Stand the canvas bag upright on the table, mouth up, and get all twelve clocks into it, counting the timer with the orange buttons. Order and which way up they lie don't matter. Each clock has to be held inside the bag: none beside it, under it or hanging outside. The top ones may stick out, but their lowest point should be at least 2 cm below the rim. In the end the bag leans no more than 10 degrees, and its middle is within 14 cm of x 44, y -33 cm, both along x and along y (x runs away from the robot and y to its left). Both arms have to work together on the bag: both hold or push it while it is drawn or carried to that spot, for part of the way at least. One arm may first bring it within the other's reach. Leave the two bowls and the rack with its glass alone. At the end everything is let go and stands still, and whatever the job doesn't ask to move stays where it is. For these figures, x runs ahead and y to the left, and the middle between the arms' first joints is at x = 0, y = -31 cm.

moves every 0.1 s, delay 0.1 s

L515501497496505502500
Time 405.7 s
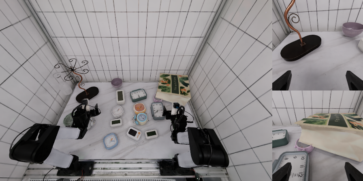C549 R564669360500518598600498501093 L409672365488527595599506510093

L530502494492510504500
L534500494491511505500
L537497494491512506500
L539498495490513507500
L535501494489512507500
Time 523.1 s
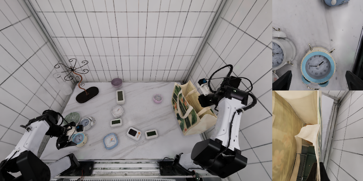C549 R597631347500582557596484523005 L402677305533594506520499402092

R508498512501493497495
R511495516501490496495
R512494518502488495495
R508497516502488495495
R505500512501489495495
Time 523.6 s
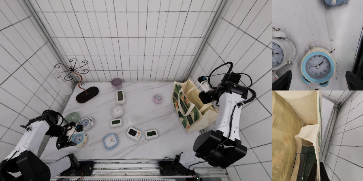C549 R600631354498582558593480531005 L402677305533594506520499402092

R499505506501492496495
R495508504501493496495
R495511500501496497495
R494513498501497497495
R493509496502498497495
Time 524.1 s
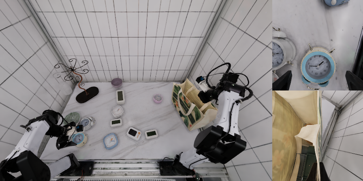C549 R601635357496582557590478537005 L402677305533594506520499402092

R495501495503498497495
R497504495501499497495
R498509497
R498511497
R499512496
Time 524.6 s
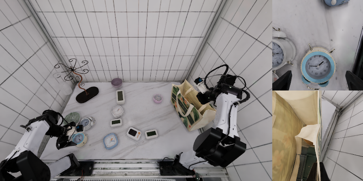C549 R600635357497580560589476538006 L402677305533594506520499402092

R500513496
R500513495
R500513495498499498495
R501513495497499498495
R501513496497499498495
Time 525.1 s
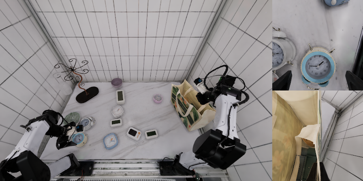C549 R599635357497579561589474537006 L402677305533594506520499402092

R501514496497499498495
R501514496497499498495
R501514496497499498495
R502514498496499499495
R503515499496499499495
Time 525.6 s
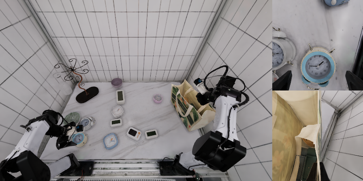C549 R599635356498578562589473537006 L402677305533594506520499402092

R503515499496499499495
R503515499496499499495
R502514499496499499495
R502514499496500499495
R498507499498500498495
R494499500500500497495
R486498498501500494495
R479498496501501490495
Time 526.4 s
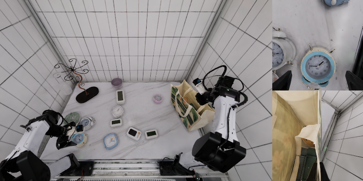C549 R597635357499578562588471538006 L402677305533594506520499402092

R471497493503502487495
R469498491504503485495
R468500490505505484495
R469501490505507484495
R470503490506508485495
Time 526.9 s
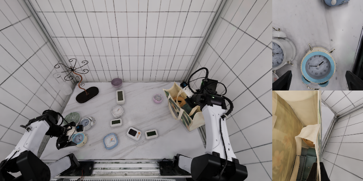C549 R580634353513573567576449541006 L402677305533594506520499402092

R472504489507509486495
R473505488508509486495
R472506488508509486495
R472508488508509486495
R472509488509509486495
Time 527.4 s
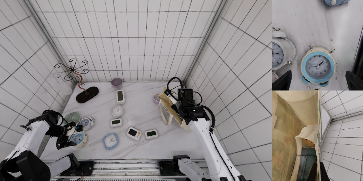C549 R566637349528564572562431538006 L402677305533594506520499402092

R473510488509508486495
R473511487510508487495
R474512487510508487495
R474514488511508486495
R481520489511511483495
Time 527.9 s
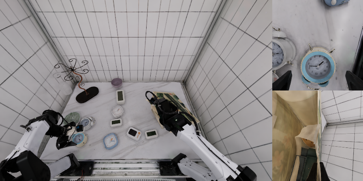C549 R547642343535550579545417533006 L402677305533594506520499402092

R486521490512513482495
R488522489512512482495
R488522487512511483495
R489523486512509483495
R490524486512509482495
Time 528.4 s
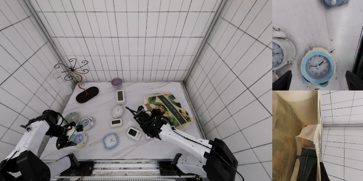C549 R535652341547534582526406524006 L402677305533594506520499402092

R496519487511508485495
R499514489511506487495
R511506490509505491495
R519502492507505492495
R535498494505505494495
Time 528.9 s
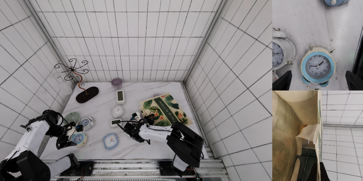C549 R528662338554516583509401513006 L402677305533594506520499402092

R546498496504505494495
R555497498503505494495
R552491503503505496495
R537490507503504496495
R533491510503504496495
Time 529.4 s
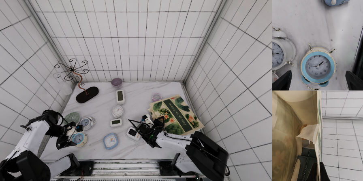C549 R546664335558513580506401511006 L402677305533594506520499402092

R535493509503504495495
R535492506503504496495
R534493503505504496495
R532496503505504496495
R526500501505504496495
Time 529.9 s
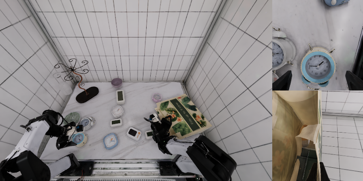C549 R559666337559510580501401512006 L402677305533594506520499402092

R519499500505505497495
R511494499506504499529
R508494498504504499529
R507495498503504500520
R506501497500504499500
